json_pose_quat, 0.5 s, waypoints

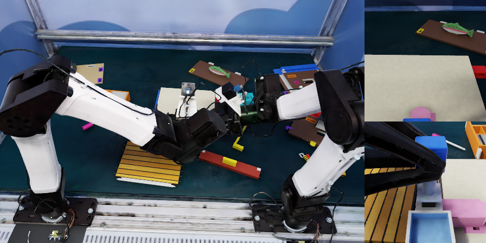R 242 -91 107, 4 96 -29, 100 -4 0, 34. L 239 -30 149, 96 -3 -27, -4 -100 -1, 16. Camera -296 -34 686, 67 3 -74, 4 -100 0
{"right": {"position": [0.242, -0.091, 0.107], "rotation": [0.414, -0.579, -0.555, -0.430], "gripper": 0.034}, "left": {"position": [0.239, -0.030, 0.149], "rotation": [0.007, 0.798, -0.018, 0.602], "gripper": 0.016}}

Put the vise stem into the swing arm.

{"right": {"position": [0.241, -0.091, 0.106], "rotation": [0.416, -0.582, -0.553, -0.428], "gripper": 0.000}, "left": {"position": [0.238, -0.029, 0.142], "rotation": [0.013, 0.796, -0.023, 0.604], "gripper": 0.000}}
